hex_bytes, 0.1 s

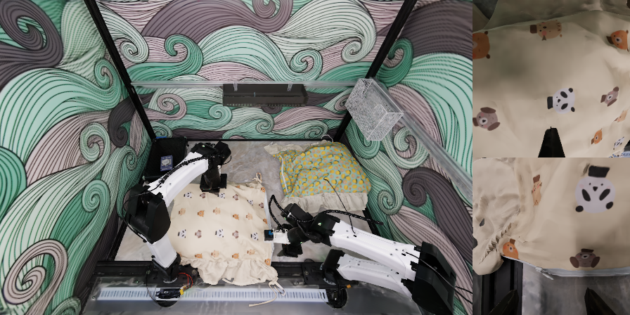R 159 802 239, -46 89 -2, -2 2 100, 64. L -87 705 422, 6 100 1, 100 -6 -2, 0. Camera 866, -1 75 66, 100 1 0

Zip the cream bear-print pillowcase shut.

8027F77FF8008008004F8811823827800800800FFF
